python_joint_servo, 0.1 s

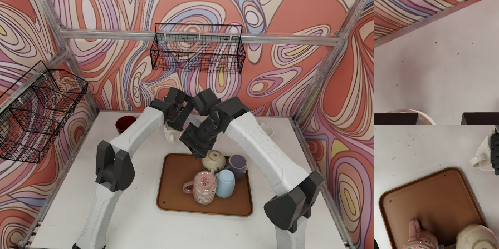R joints 38 115 128 -77 -14 -26, 326 -26 222, 19 45 -87, 92 -39 0, 45. L joints -25 137 135 -50 0 2, 523 64 120, 56 -26 -79, -45 -89 -2, 8. Camera -85 -11 790, 69 5 -72, 6 -100 -1
right.servo_j([0.660, 2.011, 2.240, -1.344, -0.243, -0.460])
right.gripper.move(0.045)
left.servo_j([-0.432, 2.390, 2.361, -0.875, 0.006, 0.040])
left.gripper.move(0.008)

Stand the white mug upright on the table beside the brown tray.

right.servo_j([0.665, 2.036, 2.199, -1.397, -0.246, -0.443])
right.gripper.move(0.046)
left.servo_j([-0.417, 2.393, 2.388, -0.854, -0.006, 0.071])
left.gripper.move(0.000)
